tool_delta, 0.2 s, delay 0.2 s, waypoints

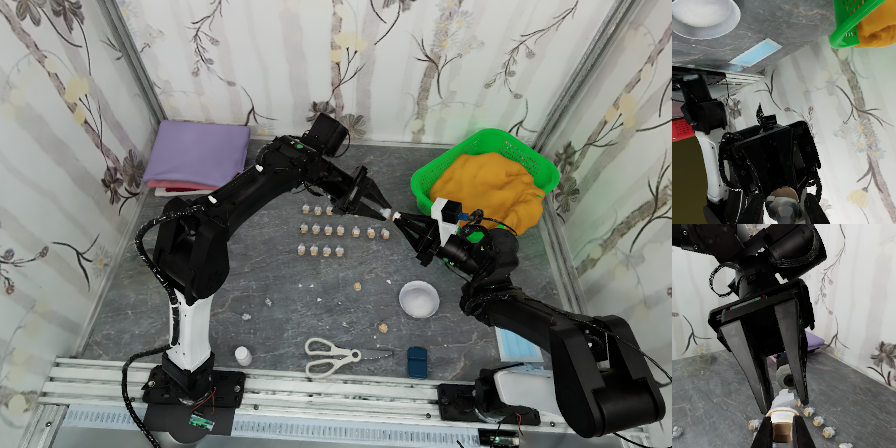R 145 636 442, -84 -9 54, 54 0 84, 13. L 106 637 466, 85 43 -30, 45 -33 83, 20. Camera 877, 1 83 56, 100 -2 0

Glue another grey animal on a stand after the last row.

R500500500500500499494 L495499504500500500495
